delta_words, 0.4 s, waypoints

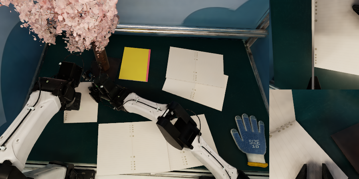R -204 766 410, -68 53 51, 61 1 79, 24. L -271 655 276, -34 91 24, 94 34 3, 2. Camera 781, 1 89 46, 100 -1 0

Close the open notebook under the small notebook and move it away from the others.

R right 6 down 21 near 4 tipnear 2 tipright 3 close 1 L right 7 down 9 near 5 tipnear 1 tipleft 6 close 2
